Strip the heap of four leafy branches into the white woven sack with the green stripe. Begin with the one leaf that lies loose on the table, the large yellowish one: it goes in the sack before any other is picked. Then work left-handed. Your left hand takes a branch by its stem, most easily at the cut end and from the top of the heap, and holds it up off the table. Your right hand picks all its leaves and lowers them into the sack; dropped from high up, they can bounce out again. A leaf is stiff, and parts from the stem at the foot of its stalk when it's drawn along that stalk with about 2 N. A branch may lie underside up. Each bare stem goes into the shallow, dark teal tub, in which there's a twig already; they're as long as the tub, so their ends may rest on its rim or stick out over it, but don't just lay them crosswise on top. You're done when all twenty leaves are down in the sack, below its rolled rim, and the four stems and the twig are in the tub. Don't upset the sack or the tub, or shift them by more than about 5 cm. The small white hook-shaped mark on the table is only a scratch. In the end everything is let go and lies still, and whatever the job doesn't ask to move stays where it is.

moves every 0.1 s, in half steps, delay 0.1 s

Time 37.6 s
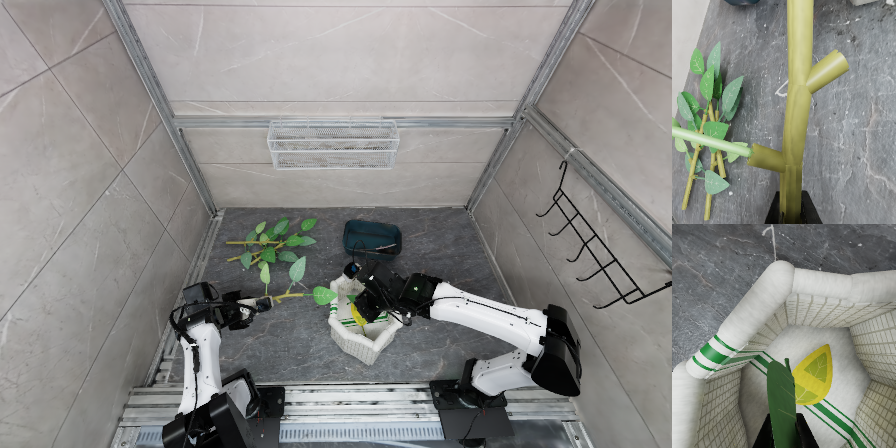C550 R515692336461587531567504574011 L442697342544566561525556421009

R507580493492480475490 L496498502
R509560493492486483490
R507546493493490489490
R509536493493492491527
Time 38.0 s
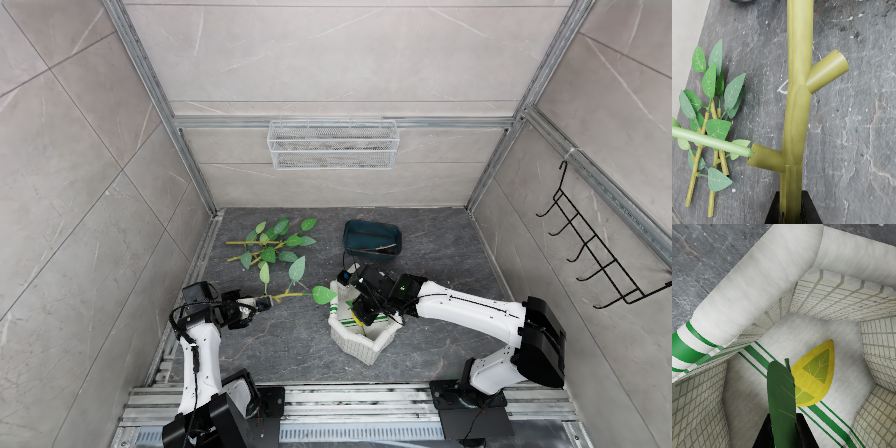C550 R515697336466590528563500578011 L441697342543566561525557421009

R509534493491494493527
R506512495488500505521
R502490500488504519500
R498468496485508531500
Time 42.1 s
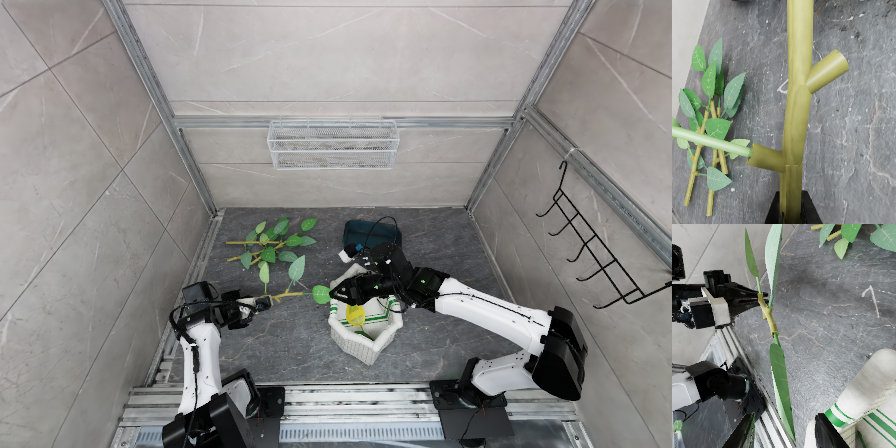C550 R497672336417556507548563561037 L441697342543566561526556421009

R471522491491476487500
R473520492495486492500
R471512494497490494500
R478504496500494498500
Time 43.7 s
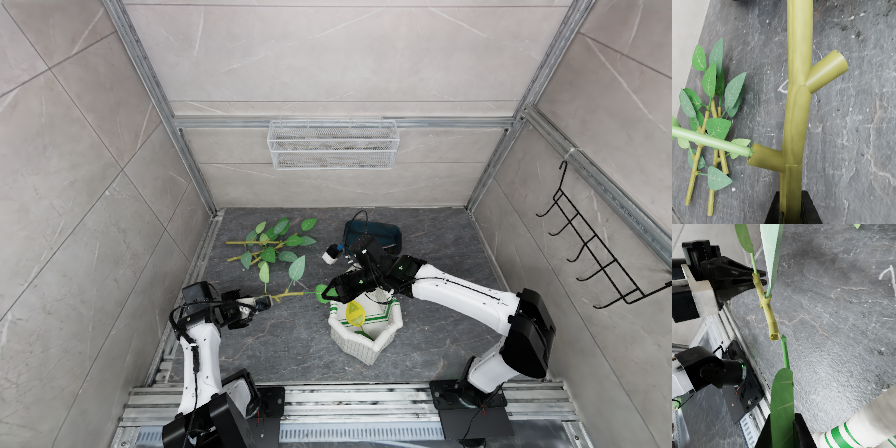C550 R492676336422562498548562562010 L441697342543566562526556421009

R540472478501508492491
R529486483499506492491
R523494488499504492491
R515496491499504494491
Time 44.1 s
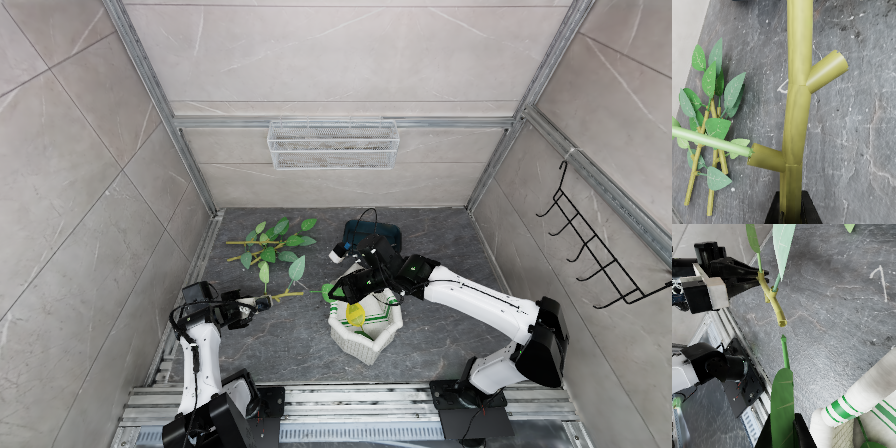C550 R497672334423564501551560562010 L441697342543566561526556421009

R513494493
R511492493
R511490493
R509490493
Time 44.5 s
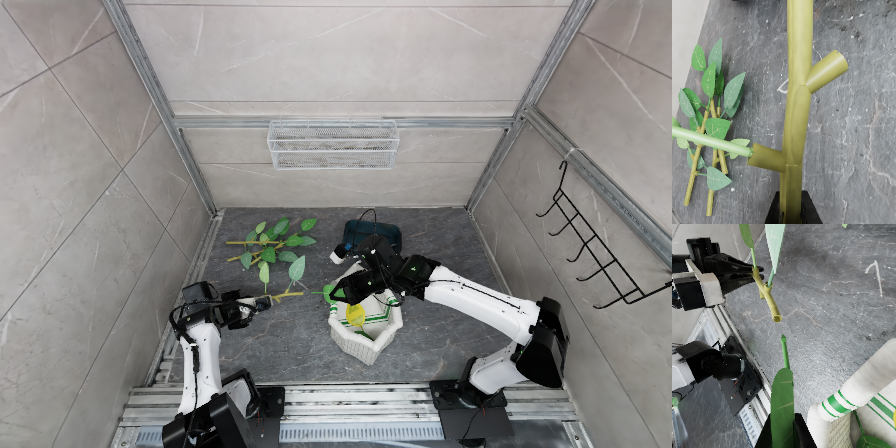C550 R498672333424565502552559561010 L441697342543566561526556421009

R506492495
R502496498
hold
hold
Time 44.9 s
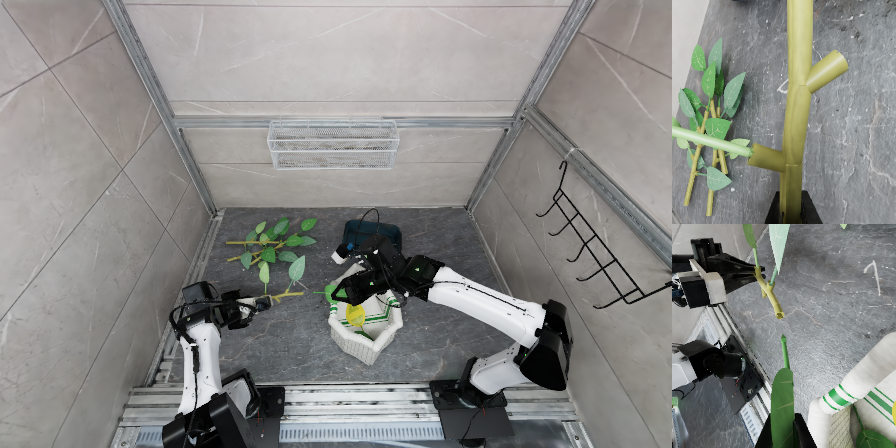C550 R498671333424565502553559561010 L441697342543566561526556421009

hold
R522498500503500494491 L517494488495512507492
R546496500509502489491 L532488475491524513492
R566494498513502483491 L541482466487532517492
R578494497516502478491 L537486459484532522492
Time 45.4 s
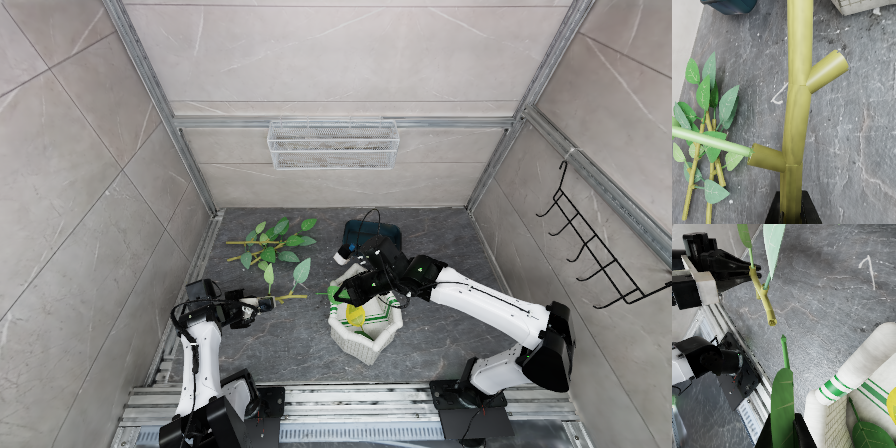C550 R502670331426568504555556562010 L446694341548568555516555418009

R583512503515502471491 L526494458484528522492
R585526507513502465491 L518500458484524522492
R577544509512502459491 L509506465486518519492
R573558508514500455491 L506506471487514517492
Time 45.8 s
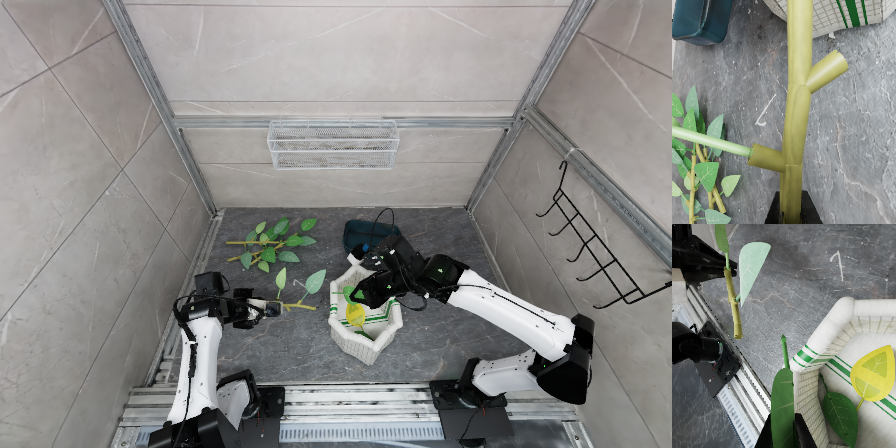C550 R513670331436576510562544565010 L452692336550574544500551414009

R557572509512498453491 L502506478489510515492
R545582508512498453491 L498506482491506513492
R531594509508498453491 L495506488493504511492
R521606506506496451491 L491508491495502508492
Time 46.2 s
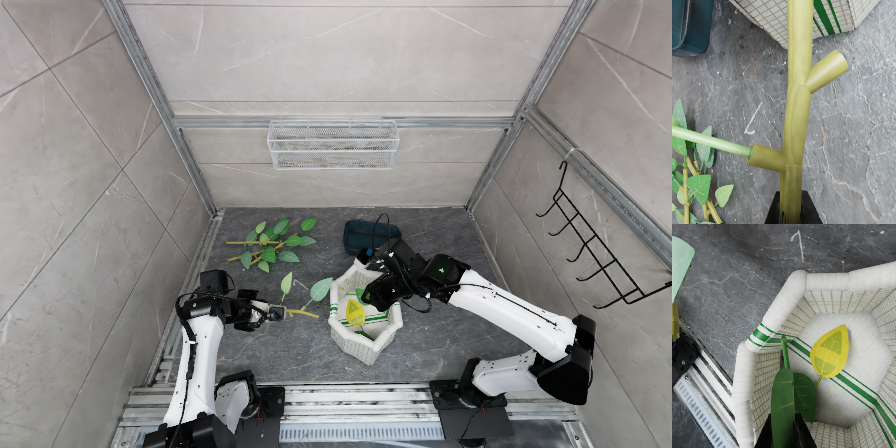C550 R519676333450585517569527567010 L454692333550577539494548412009

R519614506504496449491 L490506495497500508492
R521614506504496449491 L490506497499500508492
R521608506504498451491 L488506499499500508492
R523606506504498451491 L488506499499500508492
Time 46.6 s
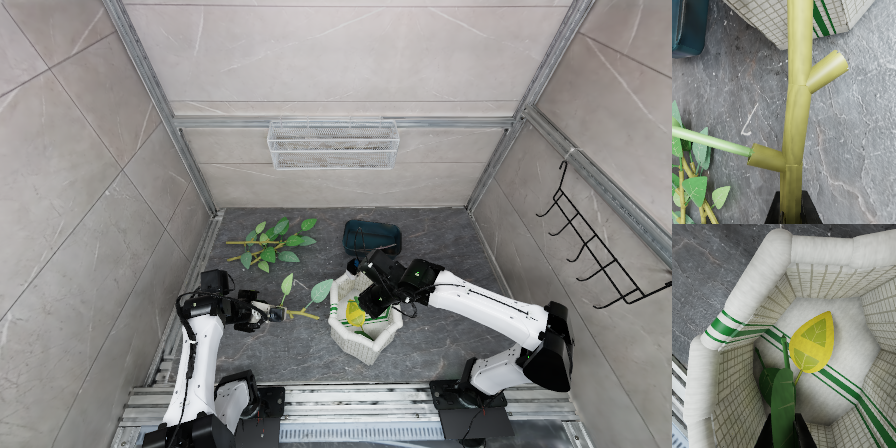C550 R519689333467593518572512569010 L454692333550578538493547412009

R524594504502498458491 L490504499499500506492
R526584504501498462491 L494502499
R526562502500500472491 L496502498
R524546500500500480491
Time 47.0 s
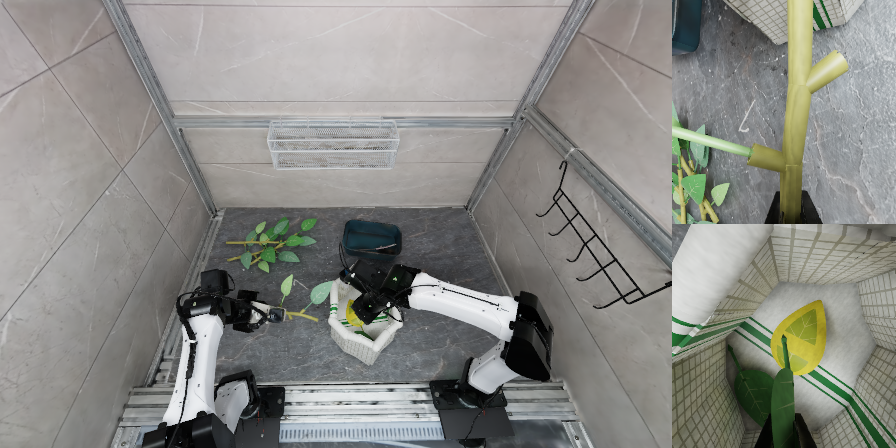C550 R519698334481596520572500569010 L453692333548579537491546412009

R522534496499500484529
R522532496497498486529
R510514499492500501521
R500498504489500515500
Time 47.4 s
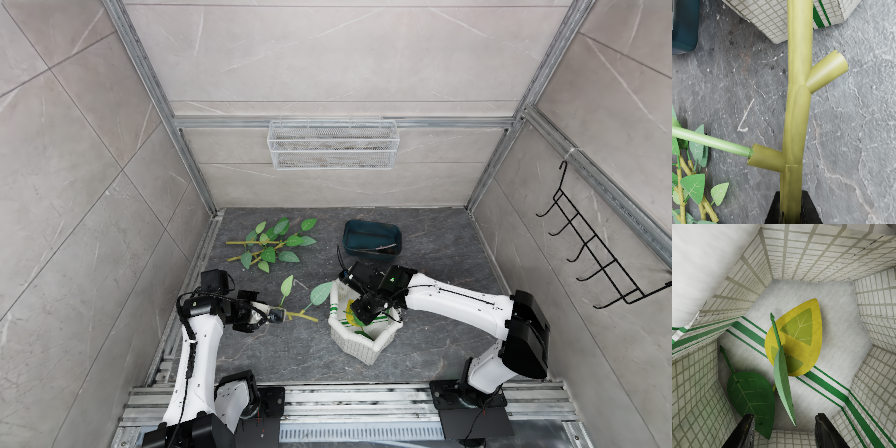C550 R519698334482596520572499569037 L453692333548580537491546412009

R489478507485500529500
R479458510484500542500
R472444506484500550500
R468438503483498554500
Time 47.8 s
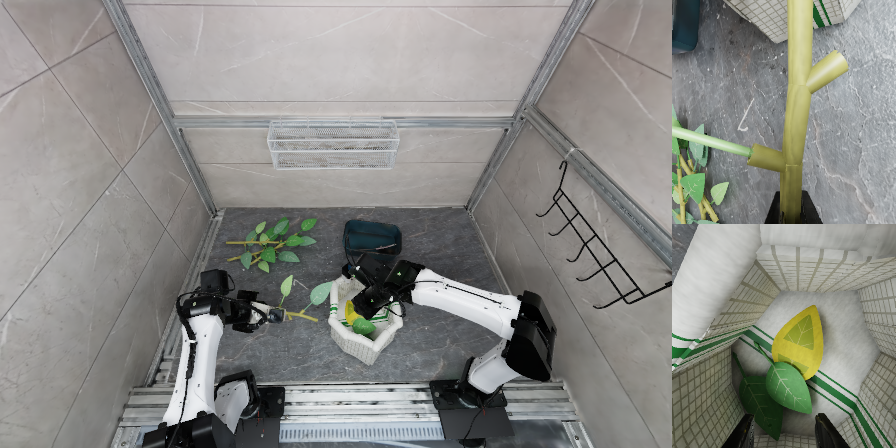C550 R518693337467593516573514567037 L453692333548580537491546412009

R466434501483498554500
R466434501481498554500
R464432499481498556500
R462428501481498558500
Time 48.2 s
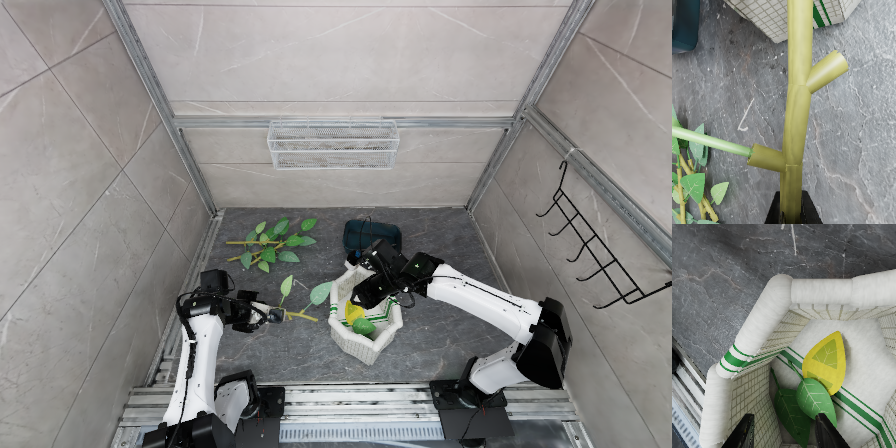C550 R513683338445583510567537565037 L453692333548580537491546412009

R458424504479498558500
R456426506479498556500
R464446503484498544500
R462450505486496541500
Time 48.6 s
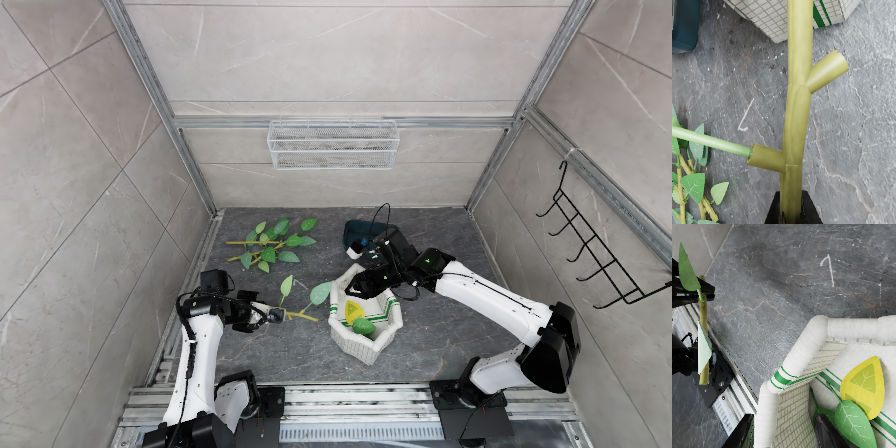C550 R509675340429570506558555560037 L453692333548580537491546412009

R464454507485496537500
R467458511485498537500
R473468510489498529500
R475480512490496525500
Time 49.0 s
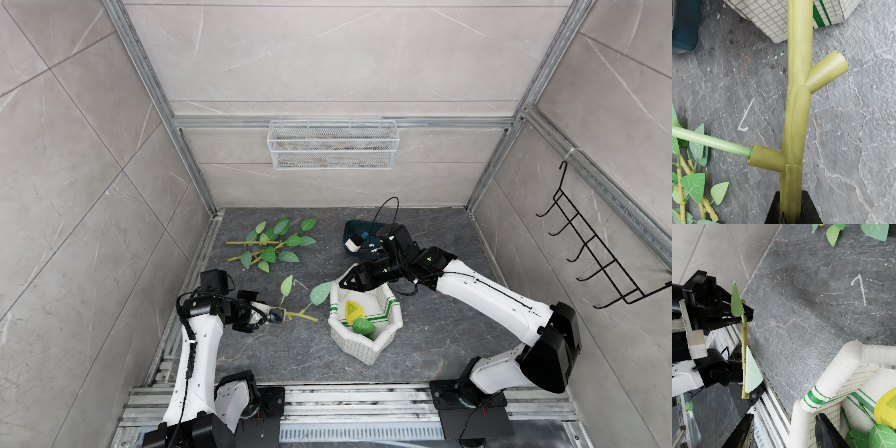C550 R504667341417556502548568556037 L453692333548580537491546412009

R475488512490496521500
R477494514490496519500
R477498514489496517500
R479500512491496515500
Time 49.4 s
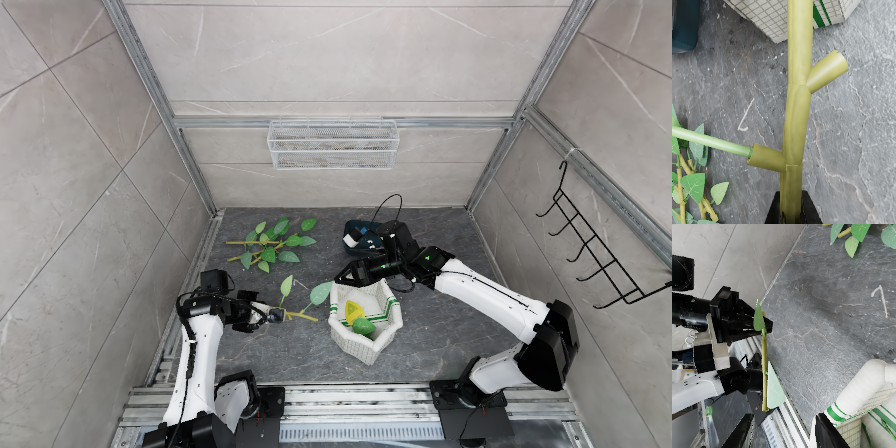C550 R501664342413550500542573554037 L453692333548580537491546412009

R479500512491496515500
R483500512493498513500
R489504511493498511500
R493506509495498508500
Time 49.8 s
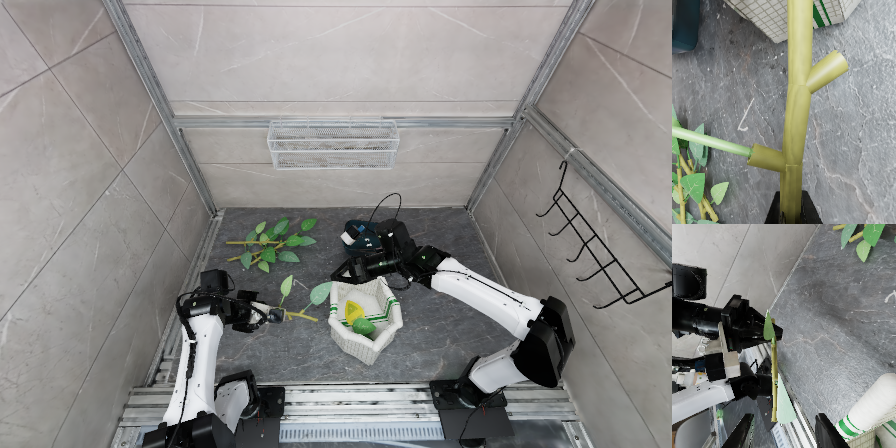C550 R499663343411545499538577552037 L453692333548580537491546412009

R497510506497496506500
R497512506
R499512506
R499514506
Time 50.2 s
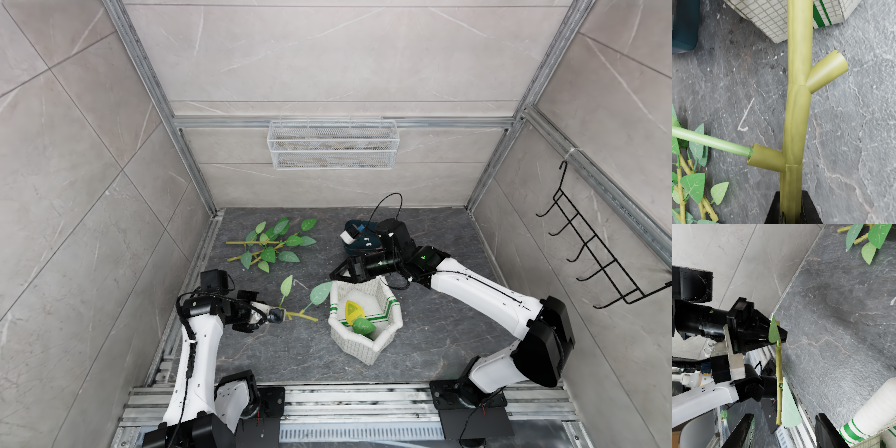C550 R498663343410544498536578552037 L453692333548580537491546412009

R499512506
R498506502
hold
hold
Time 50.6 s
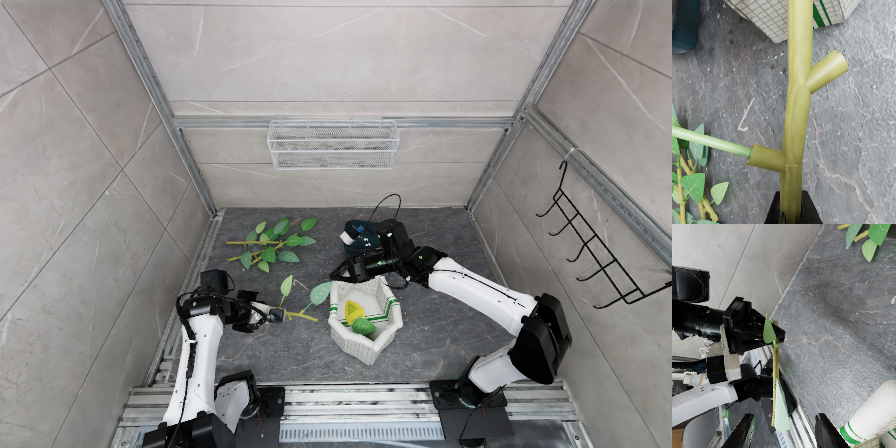C550 R498664344410543496535578551037 L453692333548580537491546412009

hold
hold
hold
R493510495495492494500
R487518489493484489500
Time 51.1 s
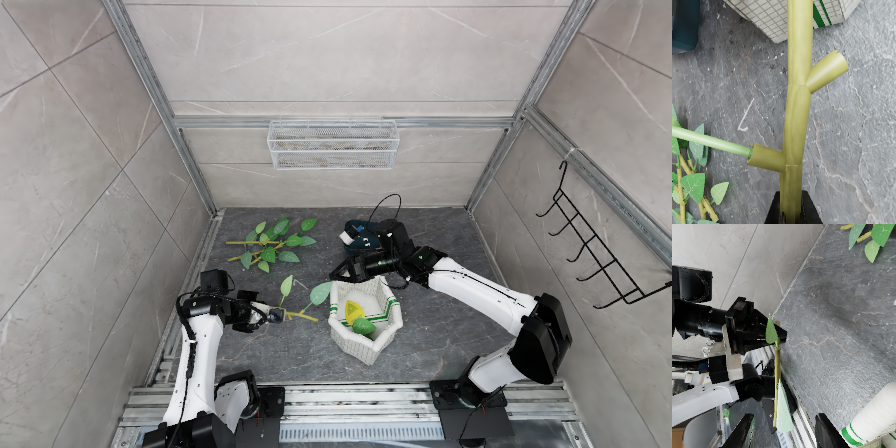C550 R498664344410542496534579551037 L453692333548580537491546412009

R474528478489478485500
R467526469491474485500
R466524459493480491500
R466522453495484494500
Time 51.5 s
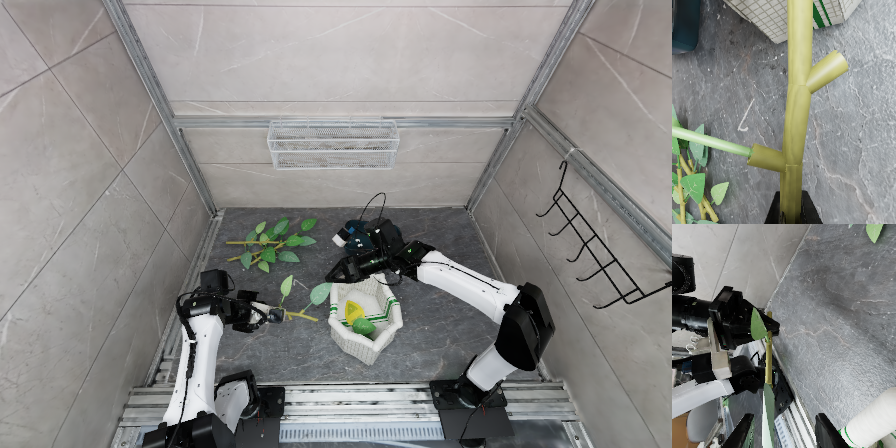C550 R494670343413548486536579550037 L453692333548579537491546412009

R470516456498490498500
R473518468
R478520480
R481516486
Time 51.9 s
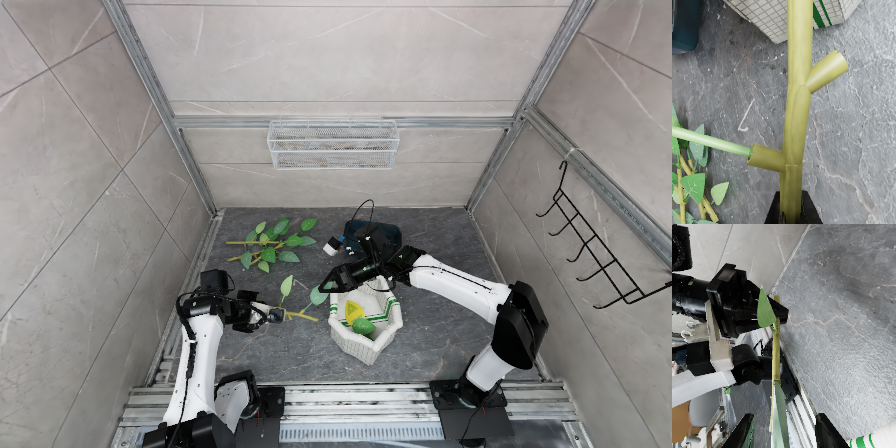C550 R490672337414548481533580551037 L453692333548579537491546412009

R485510493500502498462
R490508495502502496462
R494506497502502496484
R496510500501504494492
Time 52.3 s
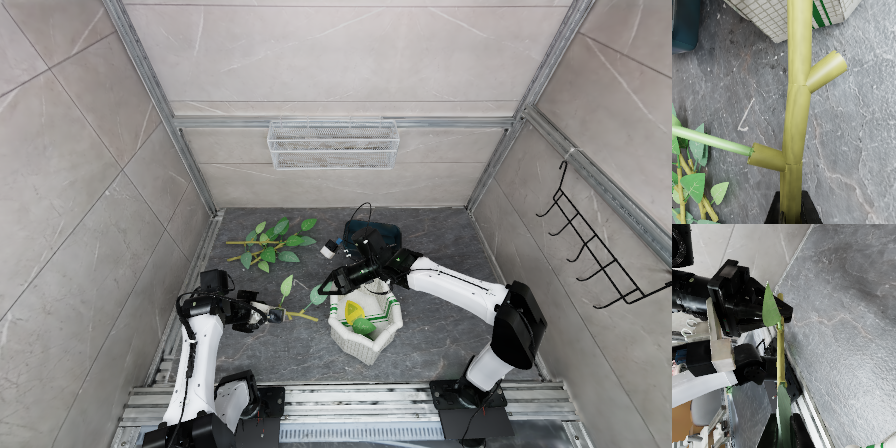C550 R489672336414547481532580551008 L452692333548580537491546412009

R496510500501504494492
R496510500501504494492
R505494510505504493492
R514476519507504491492
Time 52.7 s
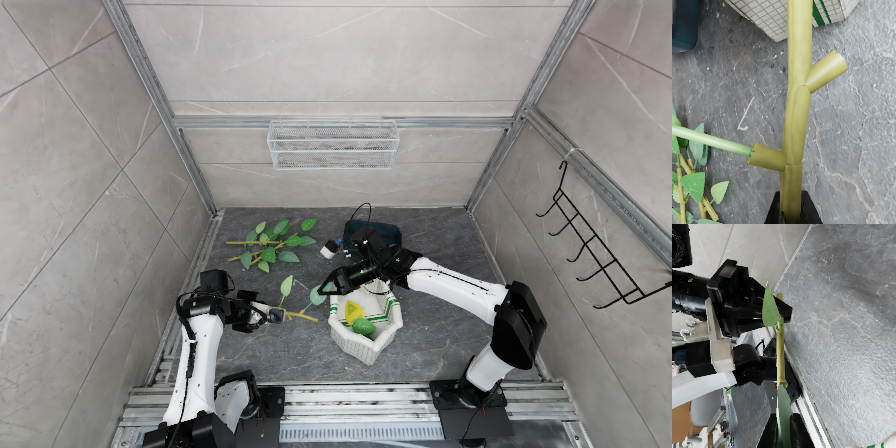C550 R489673336414547481533580551008 L452693333547580537491546412009

R520464524509504491492
R525456528511504491492
R527458530513504493492 L498504498
R527460534512506495492 L494506499499498506492
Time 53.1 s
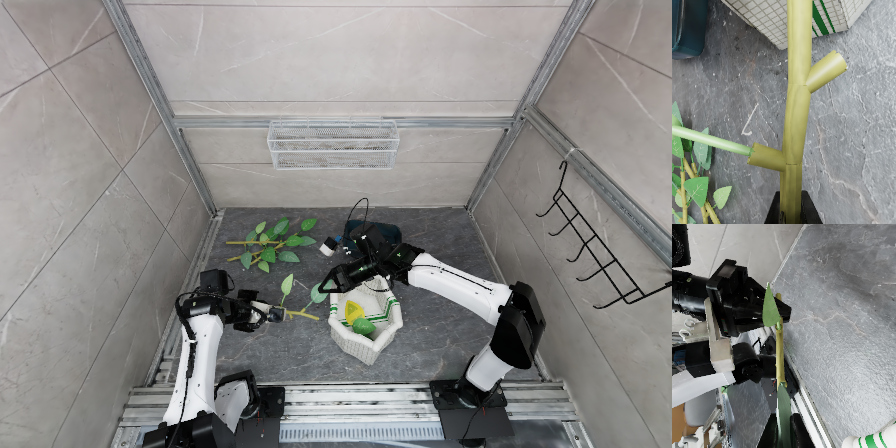C550 R490669338417553483538576553008 L454692333550578538493547412009

R520468526510504499492 L492506499499498506492
R515480511 L492504499499498506492
R510488501 L496504498
R508486501
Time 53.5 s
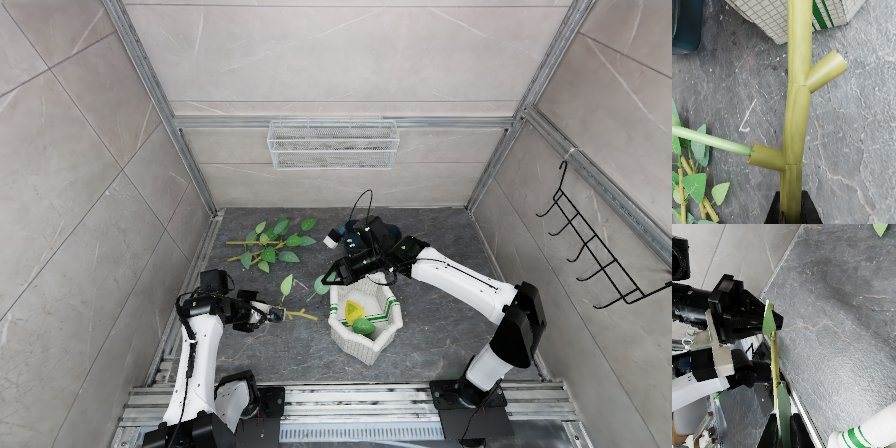C550 R492667341417554487540574555008 L452692333548579537492546412009

R508484501
R508484501
R506482501
R504482500
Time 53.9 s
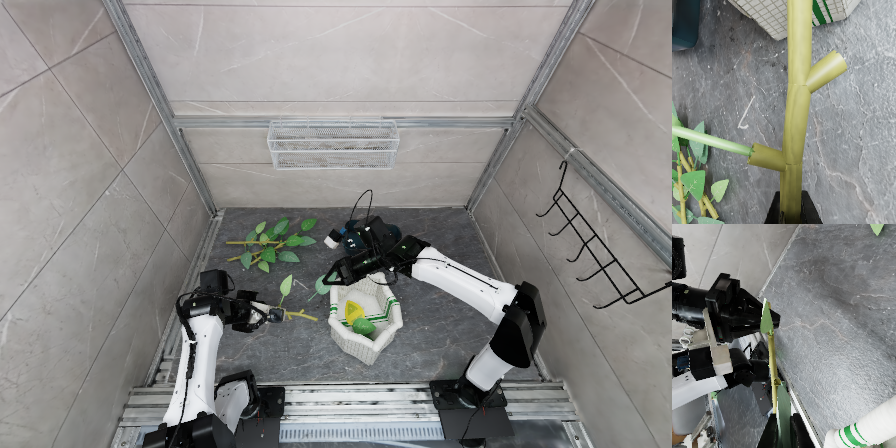C550 R493667341417555488541573555008 L452692333547580538492546412009

R502484496
R499488494
R499490494
R500490496
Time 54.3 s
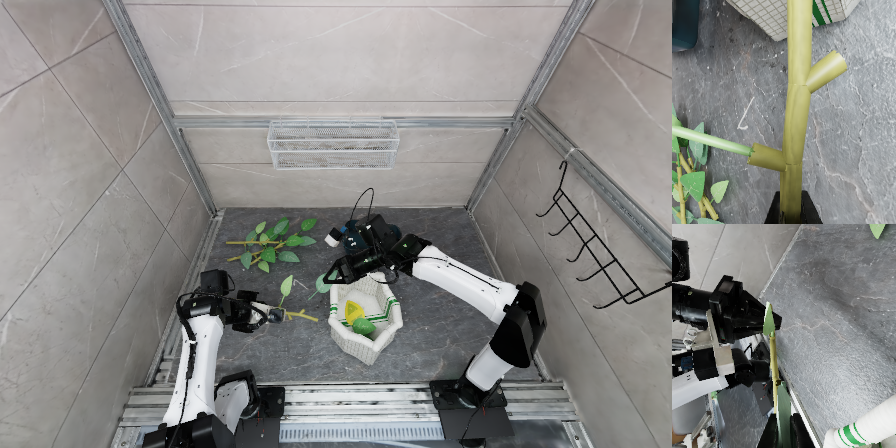C550 R493666341417555487540573555008 L452693333547580537492546412009

R500492498
R500492498
R502494498
R500496500
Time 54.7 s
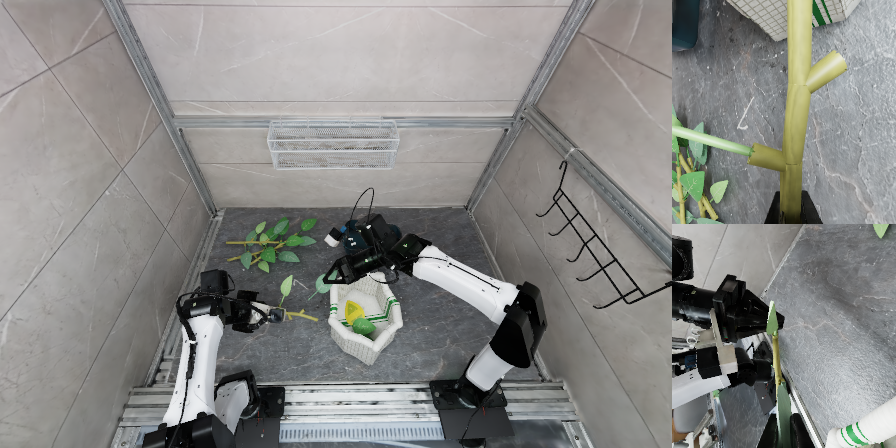C550 R493665341417554487539574555008 L452693333547580537492546412009

hold
hold
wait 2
R522502496503500494492 L520498498506512503492
R545502492509500489492 L538496497512524505492
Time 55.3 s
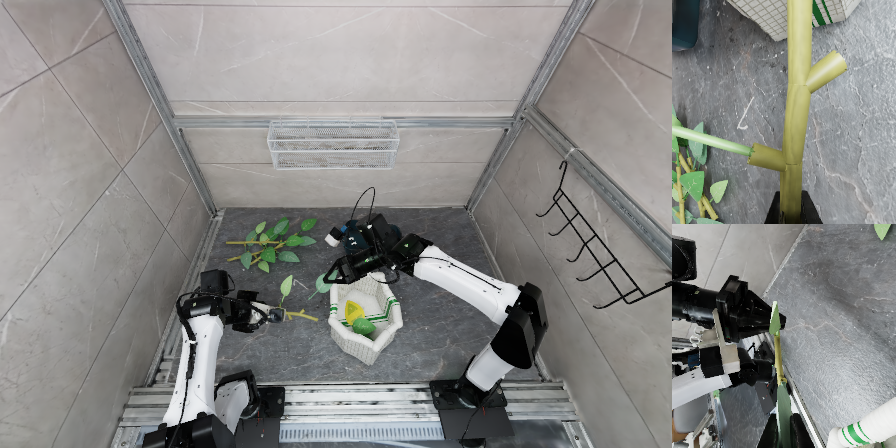C550 R493665341417554487539573556008 L453693333547580537491546412009

R565502488513500485492 L556494495519534508492
R577506487516502480492 L558494499521536512492
R579526485516500473492 L553496503523532512492
R579546485513500467492 L545496508521528512492
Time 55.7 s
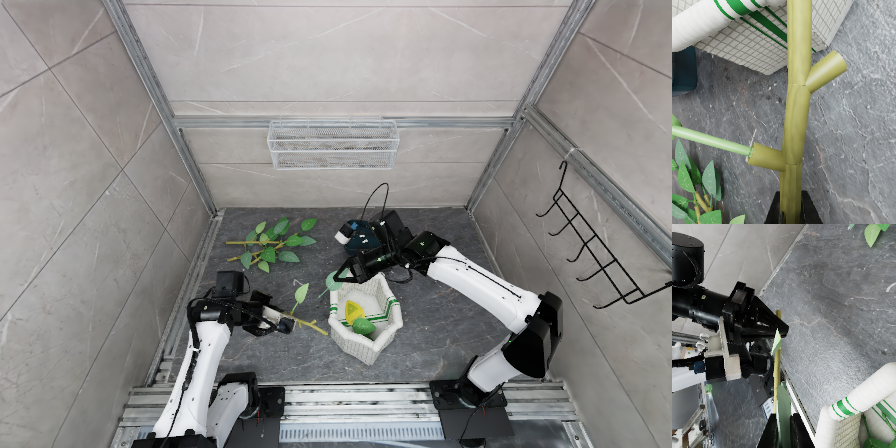C550 R501660339418556491540568562008 L463692330552579533473552419009

R577568487513500461492 L531498513519520510492
R575580487512500457492 L525496516517516509492
R563592488514498455492 L518498517515510507492
R551598491514496455492 L515498515513508507492
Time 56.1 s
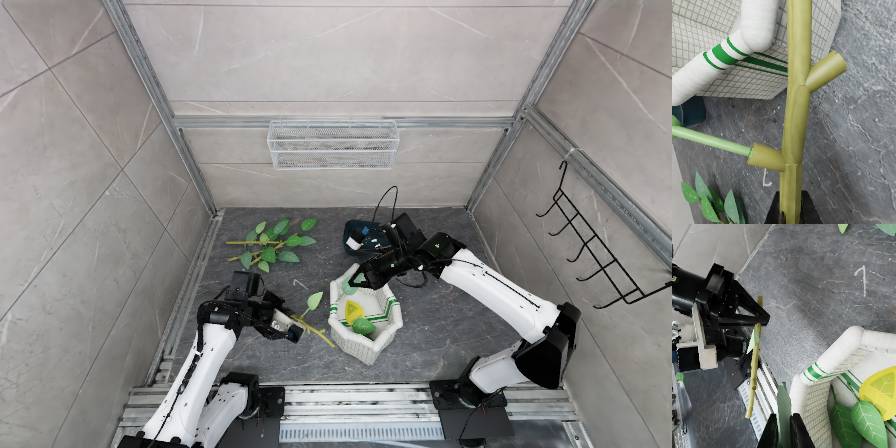C550 R511665337427568497549555568008 L470692329554578531459557429009

R538606495514496455492 L511498513510506505492
R528606498514496457492 L507498513510504505492
R518606496512494459492 L501498514508502503492
R514608501512496459492 L499498514506500503492
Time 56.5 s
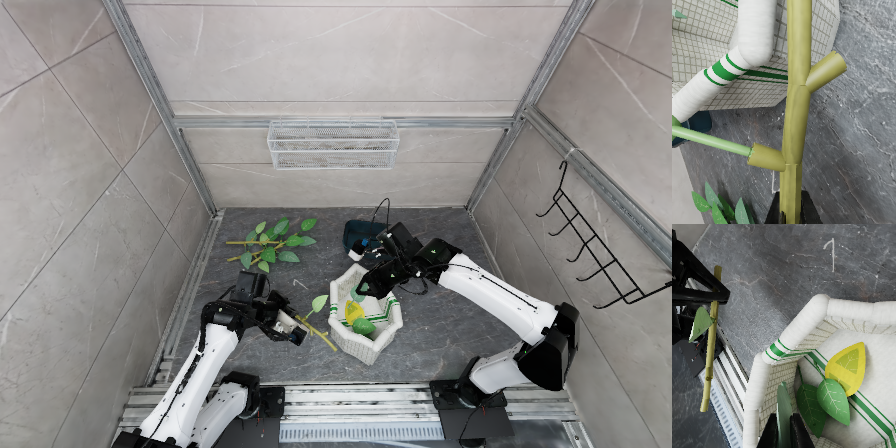C550 R515675336439580501555541573008 L472692329554578531455558432009

R510612505512496459492 L497498512506498501492
R509614507512496459492 L497498512
R509612507512496459492 L499498512
R509608509513496461492 L499496510
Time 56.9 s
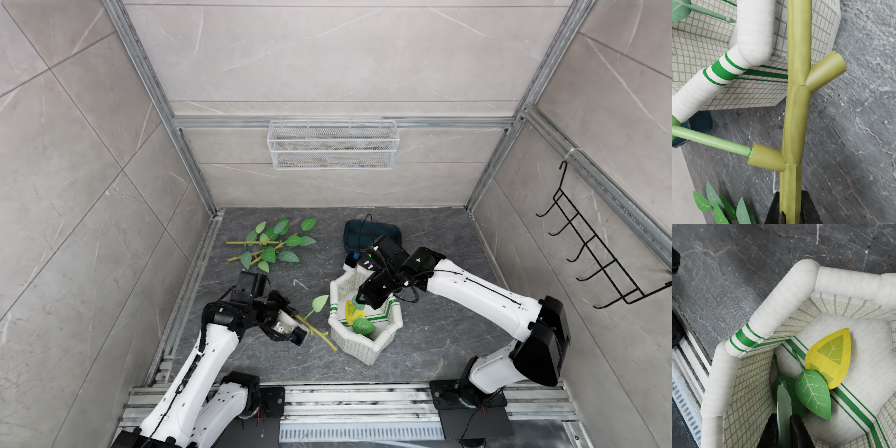C550 R516687336453588504558528577008 L472692330554578532455559433009

R511596507513498465492 L499498508
R511584507511498469492 L498498504
R512564505508500475492
R510550503504500482492
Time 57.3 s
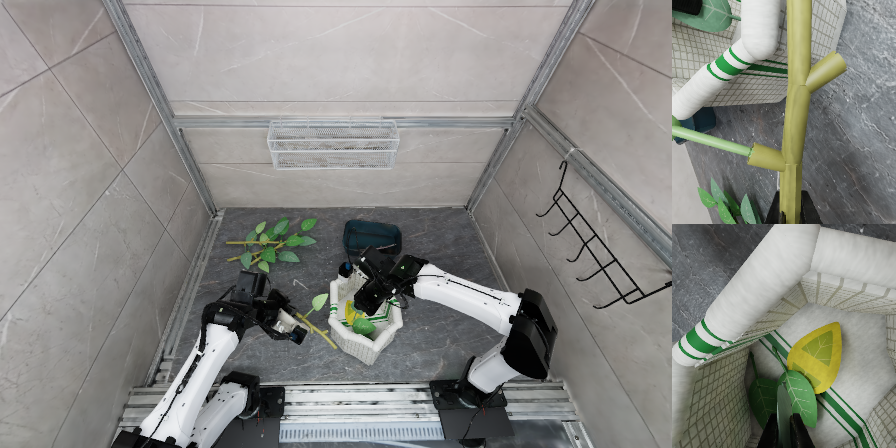C550 R515696337462592508559517579008 L472692331553578534455560434009

R512540501501500484530
R512538497499500486530
R501510492490504497523
R491480489482510506500
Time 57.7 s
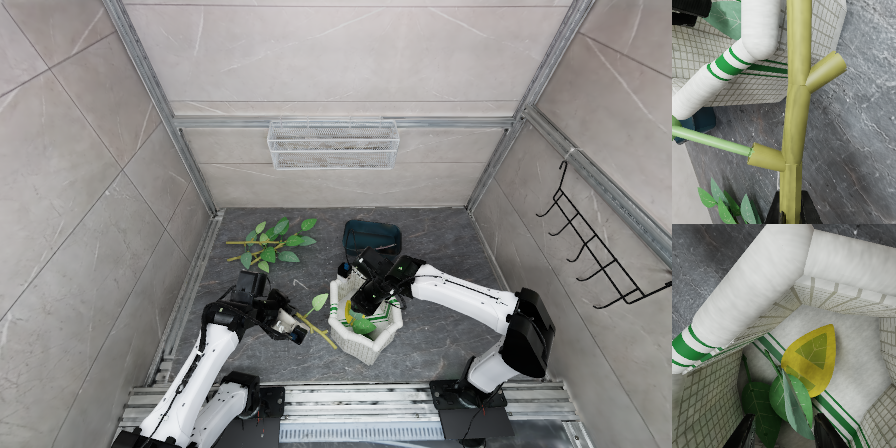C550 R516696337463592509559516579037 L472692331553578534455560434009

R489476489481510508500
R483458485477512514500
R486454483471516517500
R490456483471516515500
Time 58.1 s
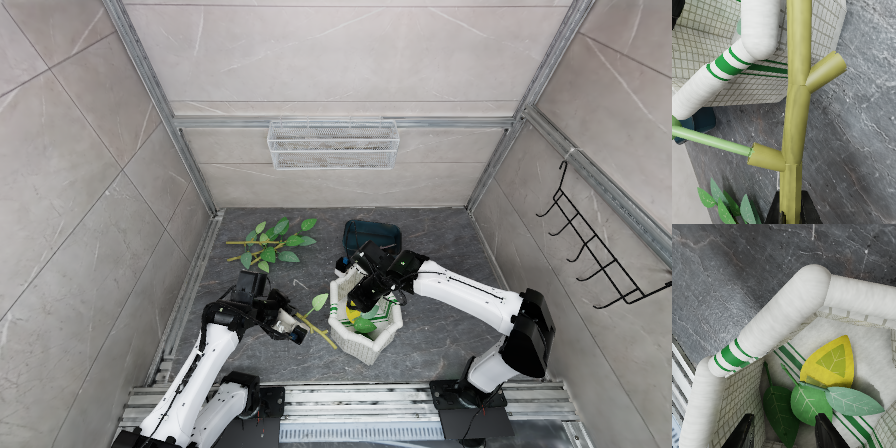C550 R511688337454589504559527576037 L472692331553578534455560434009

R486444483470518519500
R484436479468518519500
R484438481470516519500
R478442484470516519500
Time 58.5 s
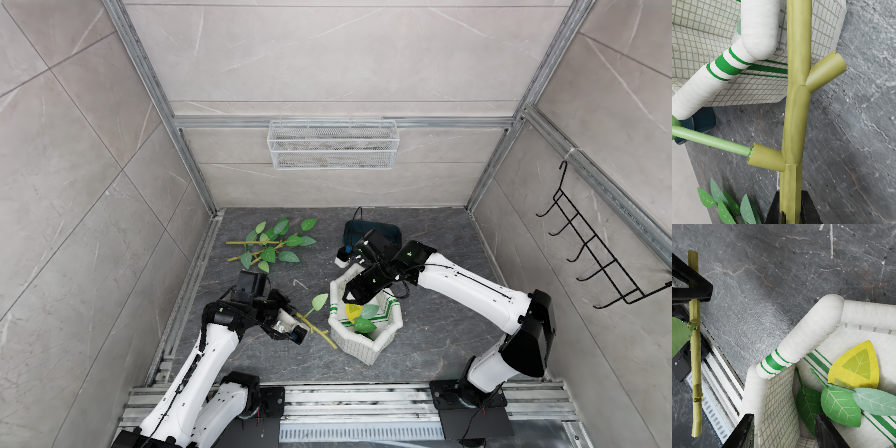C550 R507676336443582498560543568037 L472692331553578534455560434009

R477456484469514515500
R475464486469512513500
R477474490471512511500
R483498493476510502500
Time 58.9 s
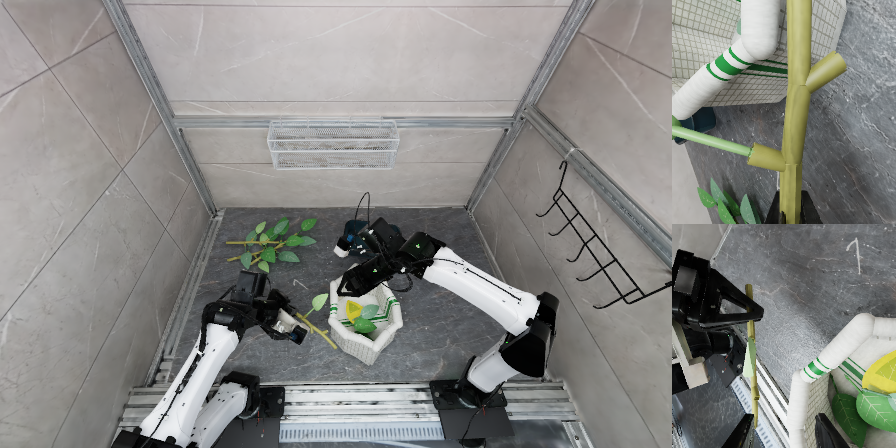C550 R503665334433574494557556561037 L472692331553578534455560434009

R482514498478508498500
R480522502480506498500
R476522502480506498500
R476520502482506498500
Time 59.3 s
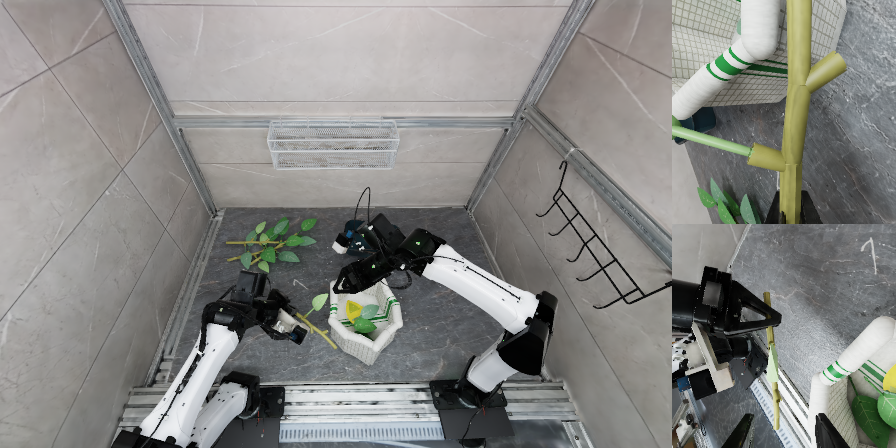C550 R501664334432572491557561555037 L472692331553578534455560434009

R474516504484506499500
R474516504486504501500
R472516504486504501500
R476516504490504499500
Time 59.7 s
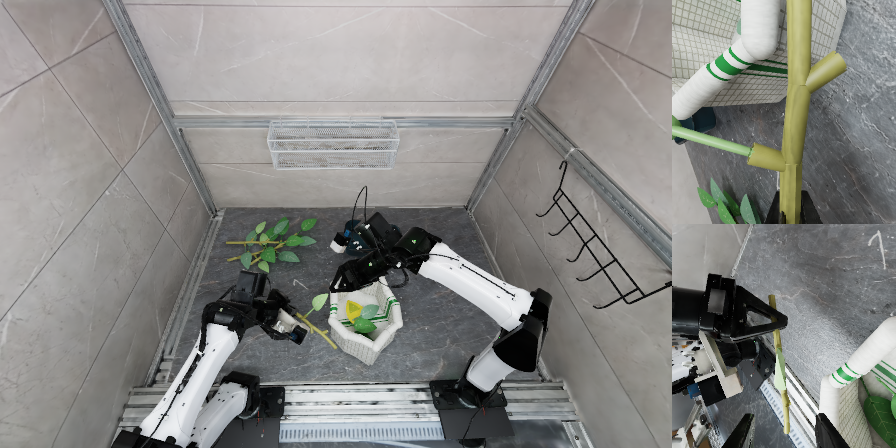C550 R499663334430571488557565551037 L472692331553578534455560434009

R480518504492502499500
R486518503494502499500
R486520505494502497500
R488520503496502496500
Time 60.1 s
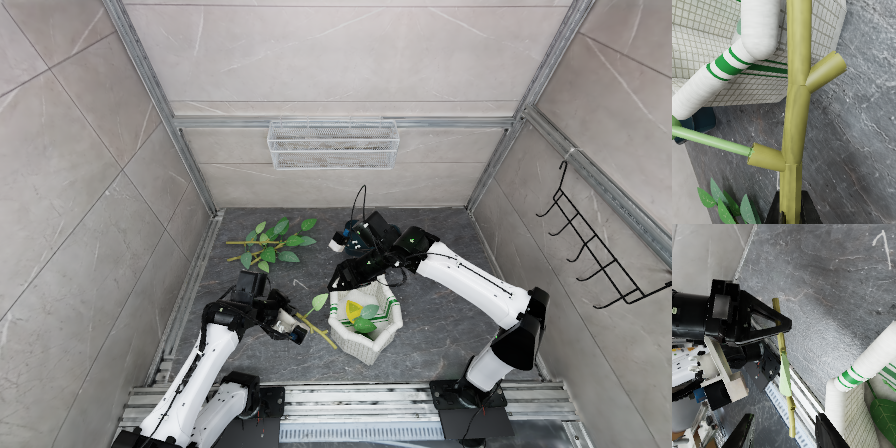C550 R498663335430570488557566549037 L472692331553578534455560434009

R488522503496502496500
R490520503
R494516503
R498512500
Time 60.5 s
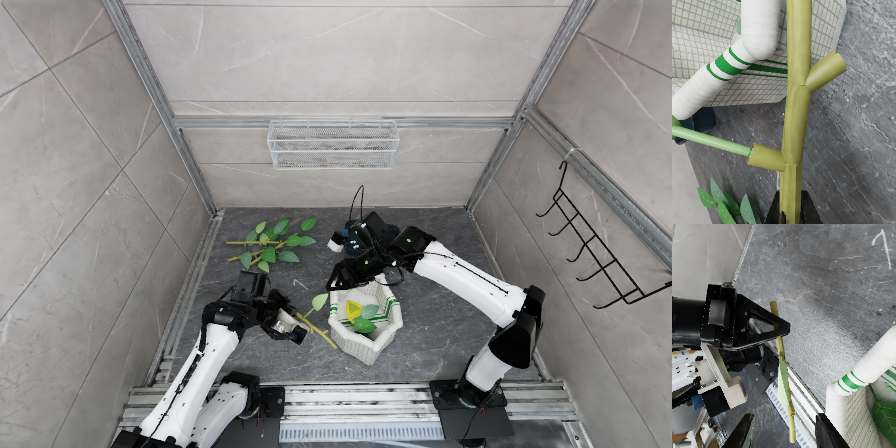C550 R497665336430570488558566547037 L472692331553578534455560434009

R500508498
R500506498
R502506498
R502506500
